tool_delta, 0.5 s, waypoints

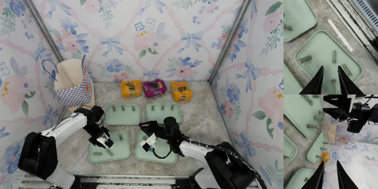R -23 726 378, -87 25 42, -25 -97 6, 30. L -224 792 306, 35 90 -25, -61 2 -79, 35. Camera 878, -3 76 64, 100 3 0

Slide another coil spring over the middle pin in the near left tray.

R500499500500500500501 L494508511494499503501
